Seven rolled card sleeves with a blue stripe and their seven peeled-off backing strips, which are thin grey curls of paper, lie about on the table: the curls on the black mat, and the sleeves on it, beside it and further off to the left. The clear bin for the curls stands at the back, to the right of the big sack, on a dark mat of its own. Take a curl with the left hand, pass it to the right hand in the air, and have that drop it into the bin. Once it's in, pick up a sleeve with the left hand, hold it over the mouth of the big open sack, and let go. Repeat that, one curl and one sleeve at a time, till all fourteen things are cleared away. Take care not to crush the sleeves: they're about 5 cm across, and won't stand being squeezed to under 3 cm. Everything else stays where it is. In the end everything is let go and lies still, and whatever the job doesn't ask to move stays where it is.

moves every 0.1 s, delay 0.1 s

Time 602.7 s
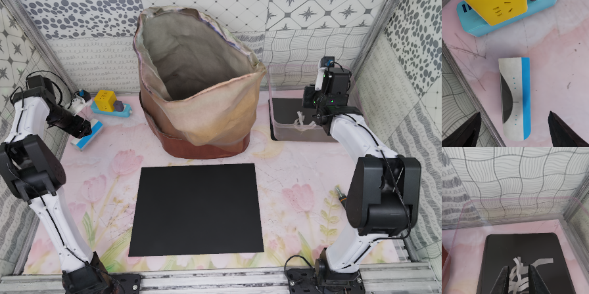C557 R572660410507550586600498492030 L370691394502594533587515453074

R500502499 L494527510503496501500
R500503499 L497537505500496500500
R500502499 L498542503498497500500
L500539500497497499500
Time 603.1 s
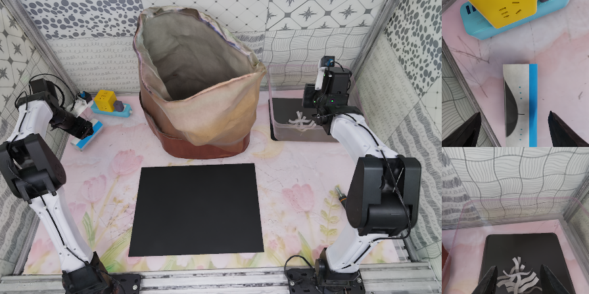C557 R572660410507550586600498492043 L369696397501593536588516455074

L500532499497498500500
L500520499498498500500
L500512500
L500510500
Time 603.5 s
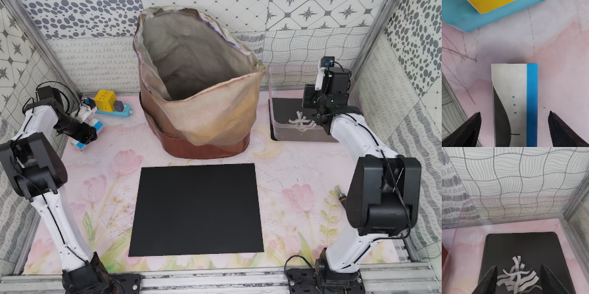C557 R572661409507551586600498492043 L369703396502594535588515456074

L500510499
L500510498
L500510498
L501508498
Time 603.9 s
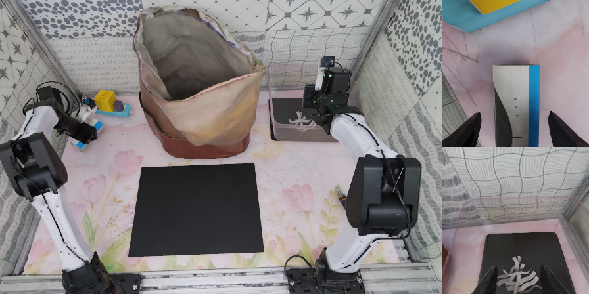C557 R572661409507551586600498492043 L369704397502594535589515456074

L500505499
hold
hold
hold
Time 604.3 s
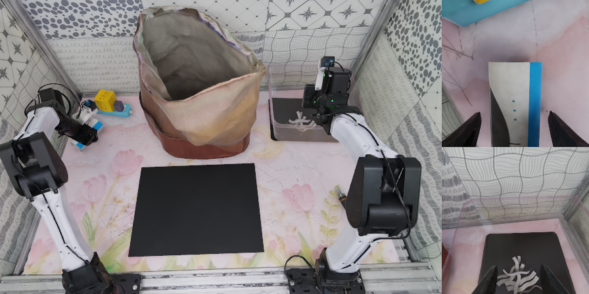C557 R572661409507551586600498492043 L368706396501594534589514457074

hold
L501499499500500500465
L501499499500500500465
L500499499500500500480
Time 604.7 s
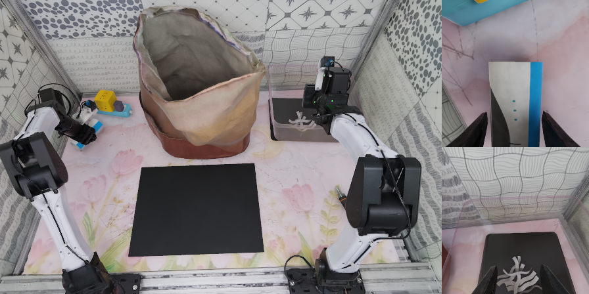C557 R572661409507551586600498492043 L368706396501594534589515457051

hold
hold
hold
L503497494497500499500
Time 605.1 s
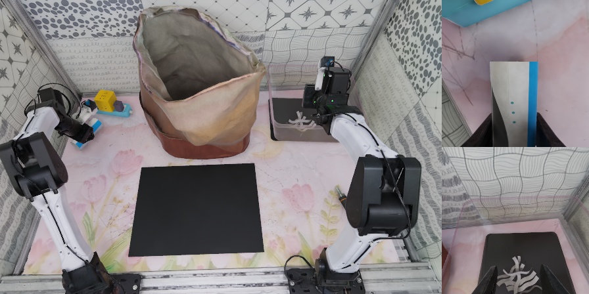C557 R572661409507551586600498492043 L368706396501594534589515457041

L504492488495501499500
L504479487496500498500
L504465486497499499500
L509451488501499499500
L512438493505499500500
L511436498508500502500
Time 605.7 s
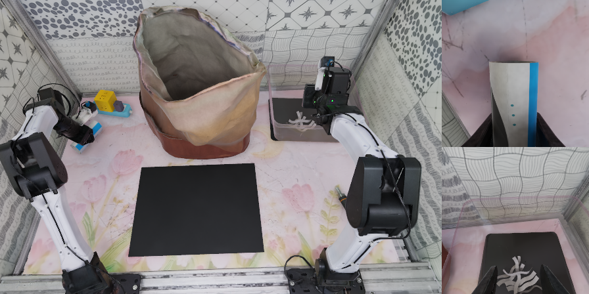C557 R572661409507551586600498492043 L370703392503596528590510457040

L511443500508500502500
L508461500506501501500
L504475499504500501500
L501480498
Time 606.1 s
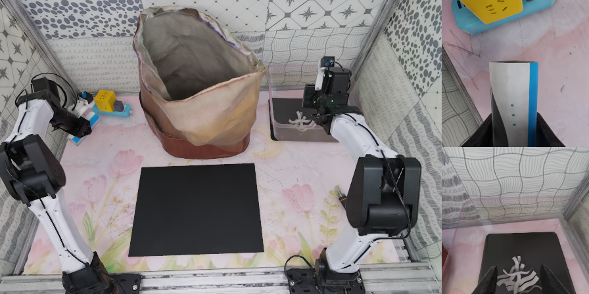C557 R572661409507551586600498492043 L373692393502594533590513457040

L502480498
L501480499503500501500
L500479500503500501500
L500480500503500501500
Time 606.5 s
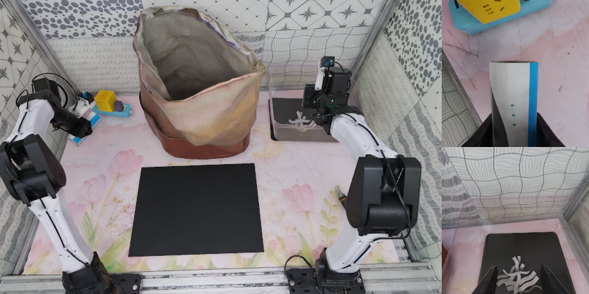C557 R572661409507551586600498492043 L373692392502594533590513458040

L500484500503500501500
L500489502
L500495502
hold
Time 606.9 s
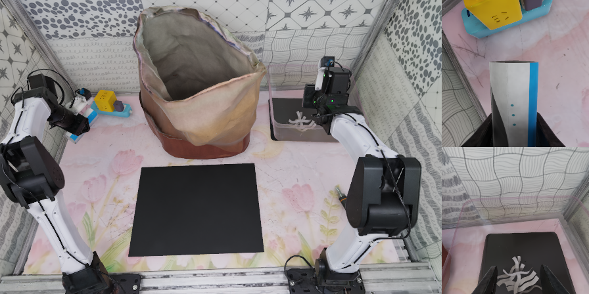C557 R572661409507551586600498492043 L373687392501593536590515458040

L499502501
L499502501
L500502501
L500503501
L500503501
L500503500
L500503500
L500504500
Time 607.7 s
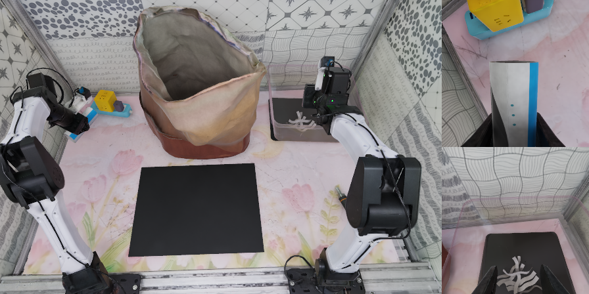C557 R572661409507551586600498492043 L373686392501593536590516458040

L500504500
L500504500
L500504500
L500504500
L500504500
L500504500
R498500494501499500500 L506497497500499498500
R497499487 L512489494500497496500
R494502469501497500500 L525471490503496494500
R491502452501497500500 L538452487506497493500
R488498435502496500500 L550429485511498492500
R485494428504495500500 L555412487516499490500
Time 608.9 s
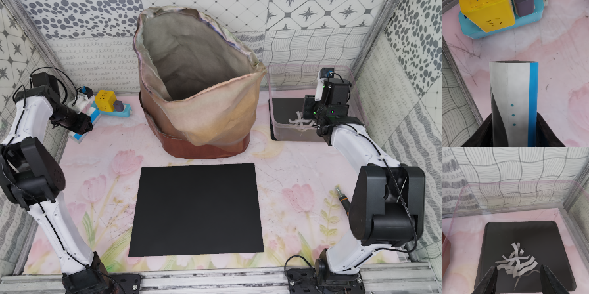C557 R572666400507554584600498493043 L379682391503593536591512461040

R483500423504494500500 L554407488519498489500
R481507421503493500500 L551412488519498487500
R482513423502493500500 L549418488519498486500
R482516424502493500500 L549419489519498486500
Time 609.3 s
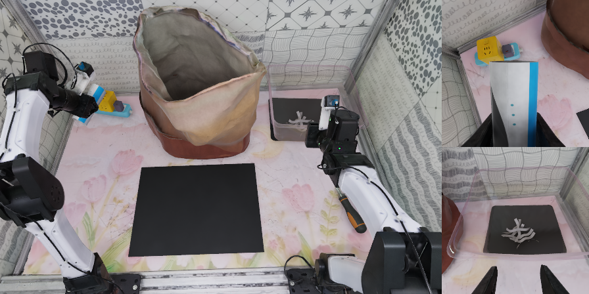C557 R569665375505551586600498495043 L395656389508584554593513465040

R484516435503493500500 L550415490521498486500
R486517444502493500500 L550409490523499487500
R489515462501495500500 L551406489525499487500
R491515473500495500500 L552406490527499487500
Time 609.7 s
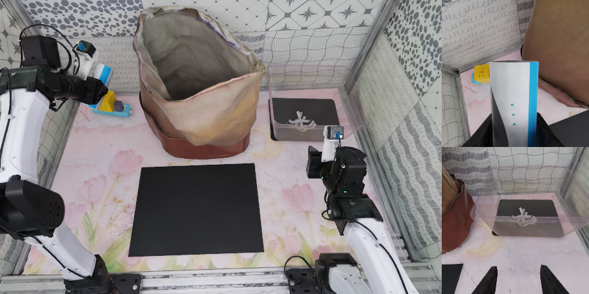C557 R567666355501543590600499499043 L411635388516572567594509467040

R493515485498496500500 L554407492528500487500
R495515490497497500500 L555407494529499487500
R496514493497498500500 L558409499530499485500
R496513494497498500500 L562412502531500484500
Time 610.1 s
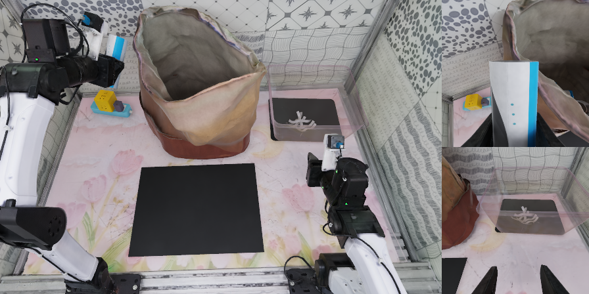C557 R566666352500542591600499501043 L432612387526553581594506466040

R496512494497498500500 L567430507528501484500
R496511494497498499500 L571447512526502484500
R497509495498498500500 L566477517518503487500
R498506497 L560503521511503490500
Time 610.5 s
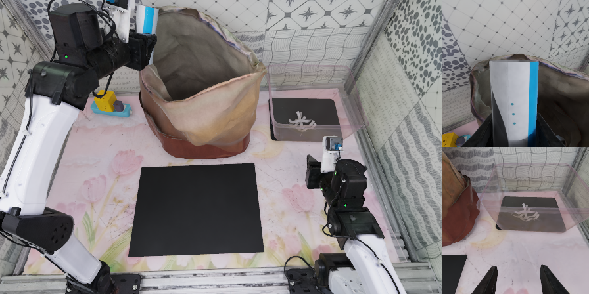C557 R565669350499543590600498502043 L461595389539526588591502459040

R499503499 L542518519505501494500
L529518514502500496500
L512503507504499497500
L502490503506498497500
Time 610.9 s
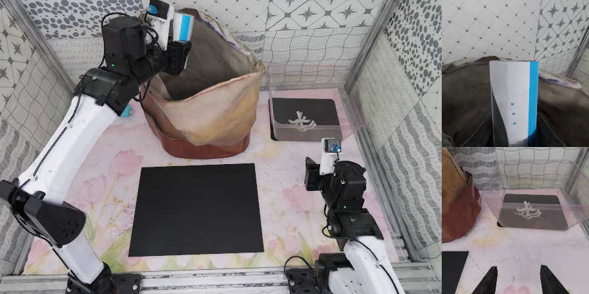C557 R565670350498544590600499503043 L473605393543527586589500455040

L497487502506498497500
L497488501505498497500
L497490500504499498500
L497491500504499498500
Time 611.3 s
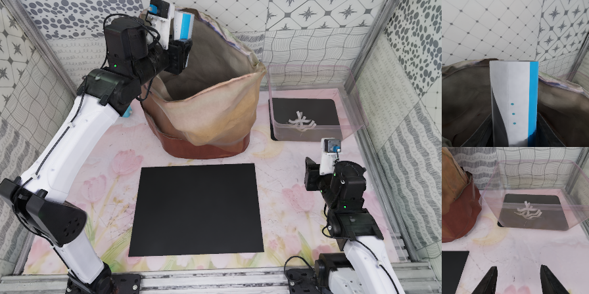C557 R565670350497544590600499504043 L473604394542525587590499456040

L497492499503499498500
L498492498503499499500
L498490497
L497491497
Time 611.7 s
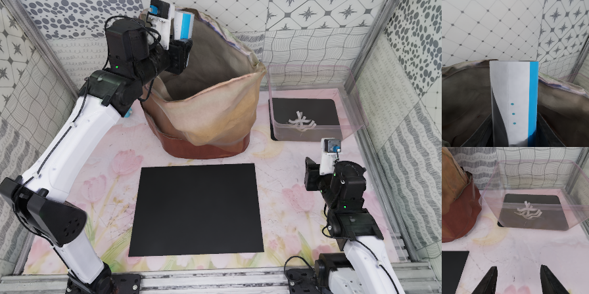C557 R565670350497544590600499504043 L474605395542523588590499457040

L498492496
L498494496
L499496498
hold
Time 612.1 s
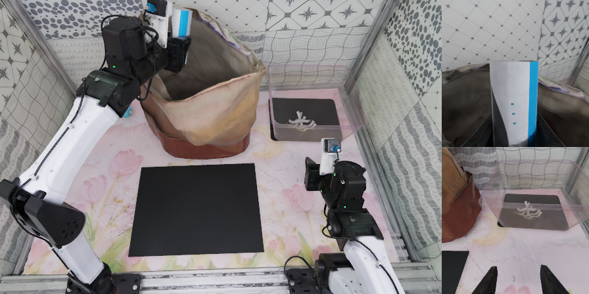C557 R565670350497544590600499504043 L473602394542521588591499457040

L501503501
L501503501
L501503501
L501503501
L501503501
L501503501
L501503501
L501503501
L501502501
L501502501
L501502501
L501502501499501500526
L501502501499501500526
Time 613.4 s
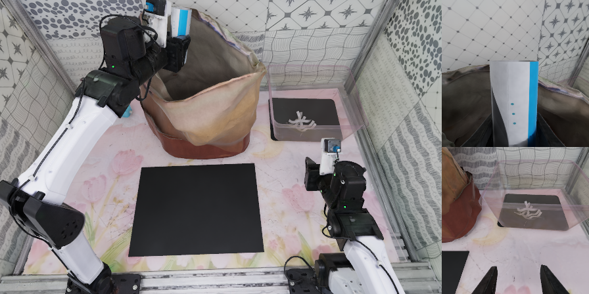C557 R565670350497544590600499504043 L473602394542521588591499458046

L501502501499500500515
hold
hold
L500502501
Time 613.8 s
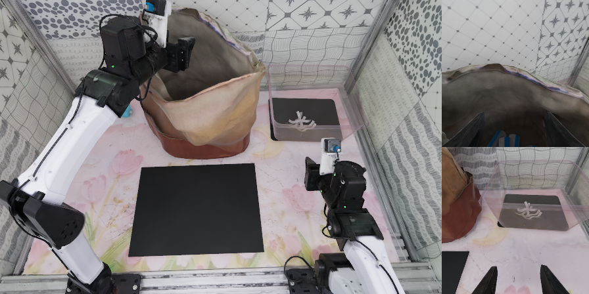C557 R565669350497544590600499504043 L473602394542521588591499457065

L500502501
hold
L497500496
L494499490500501500500
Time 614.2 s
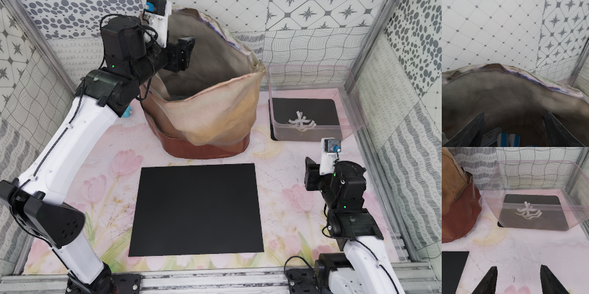C557 R565669350497544590600499504043 L473602394542522588591499457065

L485499477
L477498463499501501500
L467486446
L460474437504502498500
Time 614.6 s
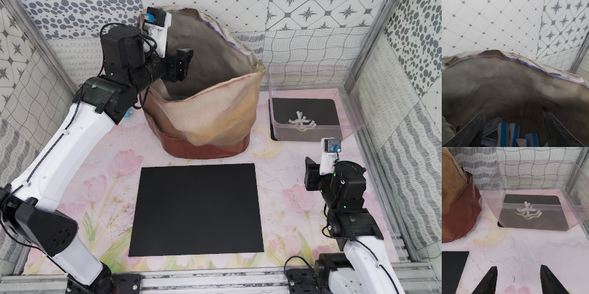C557 R565669350497544590600499504043 L470607389541527587590499457065

L459474441504501498500
L464480450504501499500
L476491466
L484502478500501501500
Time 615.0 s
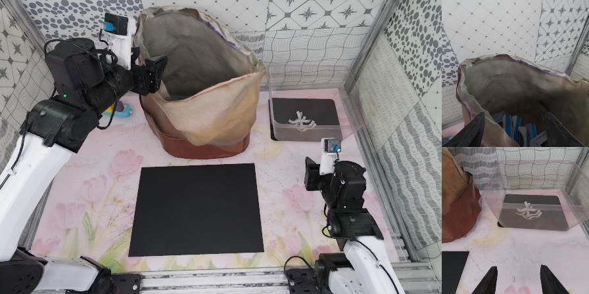C557 R565669350497544590600499504043 L459597371542520589591499458065

L491507489
L495508493
L496504495
L496501494
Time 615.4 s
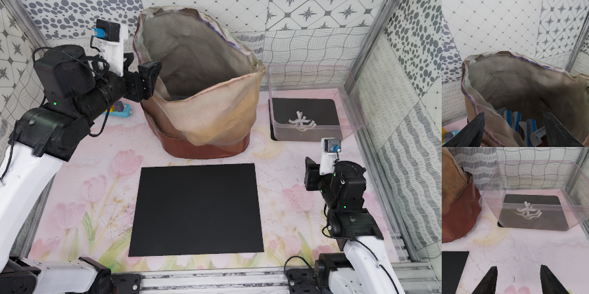C557 R565669350497544590600499504043 L457598368542521588591499458065

L496500494
L496500494
L496499495
L498498496
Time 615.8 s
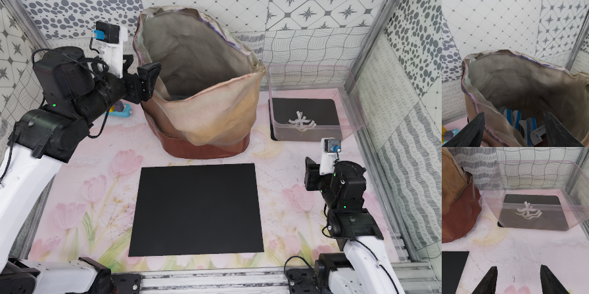C557 R565669350497544590600499504043 L456598367542522588590499457065

L499498498
hold
hold
hold
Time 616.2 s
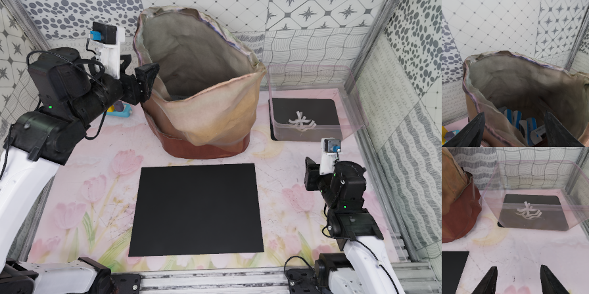C557 R565669350497544590600499504043 L456598366542521588590499457065

hold
hold
hold
hold
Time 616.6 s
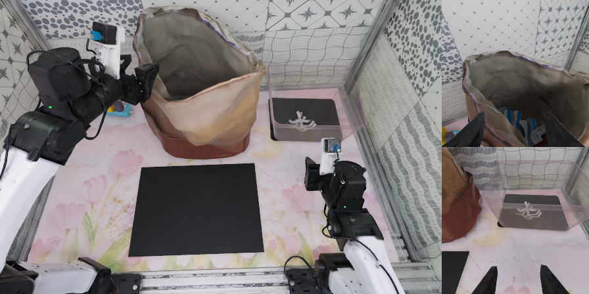C557 R565669350497544590600499504043 L456598366543521588590499457065

hold
hold
hold
hold
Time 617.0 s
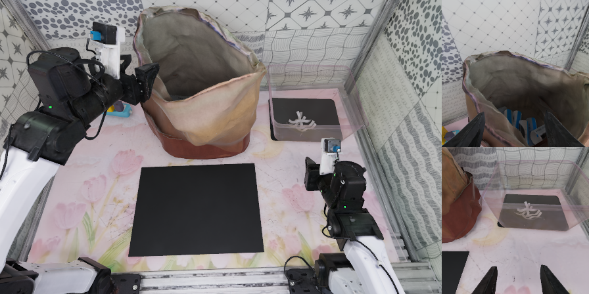C557 R565669350497544590600499504043 L456598366543521588590499457065

hold
hold
hold
hold
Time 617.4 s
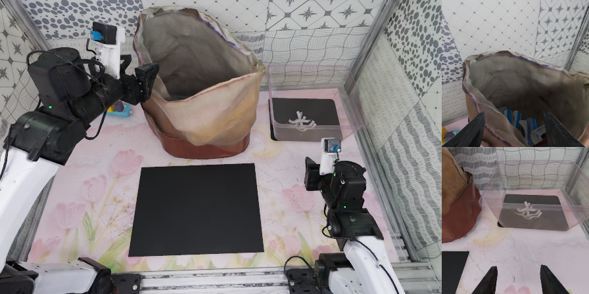C557 R565669350497544590600499504043 L456598366543521588590499457065

done
